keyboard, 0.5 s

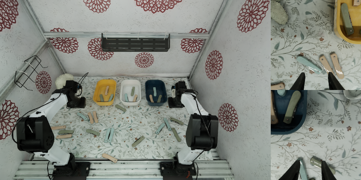R 268 767 496, 0 95 32, 100 0 1, 39. L -366 761 489, 0 94 33, 100 0 0, 39. Camera 879, 1 77 64, 100 -1 0

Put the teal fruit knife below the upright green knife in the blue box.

R> d1
